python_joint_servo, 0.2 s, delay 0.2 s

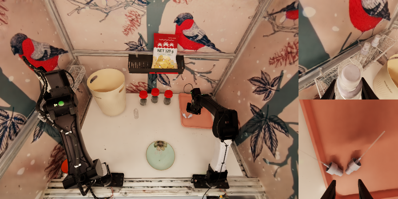R joints 6 120 94 -47 3 20, 461 -264 77, 27 -2 -96, -25 -97 -5, 34. L joints 25 75 110 -61 -25 -12, 259 499 482, 55 74 -40, 80 -60 -1, 34. Camera -153 78 916, 66 -1 -75, 1 -100 3
right.servo_j([0.105, 2.089, 1.633, -0.825, 0.046, 0.353])
right.gripper.move(0.034)
left.servo_j([0.439, 1.304, 1.918, -1.067, -0.433, -0.211])
left.gripper.move(0.034)

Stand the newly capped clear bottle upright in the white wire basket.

right.servo_j([0.056, 2.152, 1.736, -0.914, -0.161, -0.023])
right.gripper.move(0.033)
left.servo_j([0.579, 1.466, 1.947, -0.888, -0.340, -0.161])
left.gripper.move(0.014)
